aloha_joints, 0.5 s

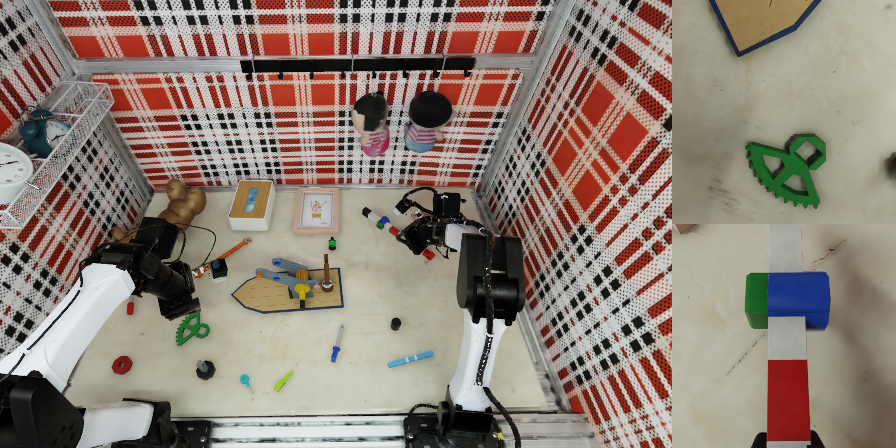R joints -5 120 79 -16 -35 -41, 502 -259 58, 50 52 -69, 72 -69 0, 16. L joints -6 74 63 -65 5 59, 254 260 157, 21 -11 -97, -90 -41 -15, 54. Camera -133 -64 879, 64 0 -77, -1 -100 -1
[-0.111, 1.288, 1.091, -1.142, 0.089, 1.028, 0.57, -0.090, 2.101, 1.376, -0.271, -0.606, -0.721, 0.17]

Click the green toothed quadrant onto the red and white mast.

[-0.077, 1.484, 0.960, -1.040, 0.014, 1.774, 0.57, 0.112, 1.820, 1.226, -0.178, -0.777, -0.377, 0.00]
